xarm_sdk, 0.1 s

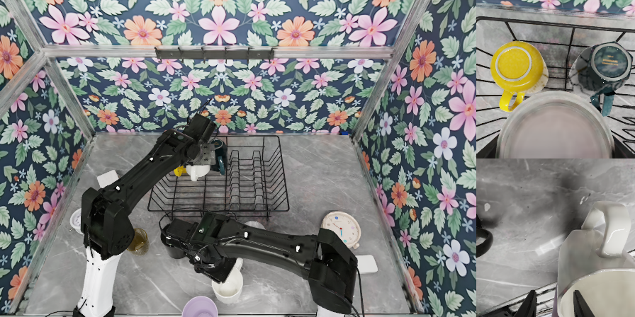R 128 0 116, 1 2 -100, -50 -87 -2, 34. L 483 74 176, 57 5 -82, 8 -100 0, 84. Camera -115 -57 900, 63 -1 -78, -1 -100 1
right.set_servo_cartesian([128.3, 0.2, 116.0, -179.0, 0.0, -29.7])
right.set_gripper_position(305)
left.set_servo_cartesian([482.8, 74.3, 175.6, -179.9, -34.8, 4.5])
left.set_gripper_position(752)

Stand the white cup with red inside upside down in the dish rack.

right.set_servo_cartesian([127.7, 2.3, 96.8, -179.1, 0.1, -28.8])
right.set_gripper_position(306)
left.set_servo_cartesian([486.4, 71.6, 140.0, -181.3, -36.1, 5.4])
left.set_gripper_position(380)
